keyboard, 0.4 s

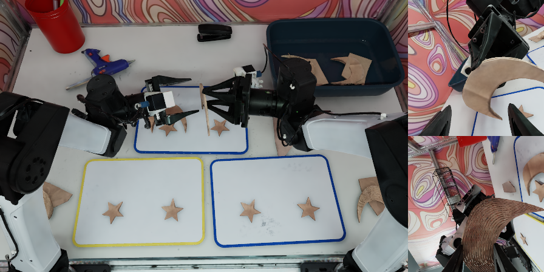R 6 552 368, -98 11 18, 6 96 -28, 36. L -39 577 390, 97 -1 25, 21 55 -81, 67. Camera 718, -1 89 45, 100 1 0

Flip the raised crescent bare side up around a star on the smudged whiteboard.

R> x10 L> d11 r2 w2 e3 j1
